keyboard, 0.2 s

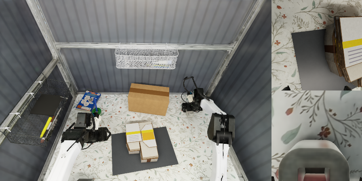R 417 878 638, -4 91 41, 100 0 9, 92. L -175 721 345, 38 83 41, 91 -41 -2, 60. Camera 902, 0 72 69, 100 0 0

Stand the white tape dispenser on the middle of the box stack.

R> d1 r2 w1 x18 L> x1
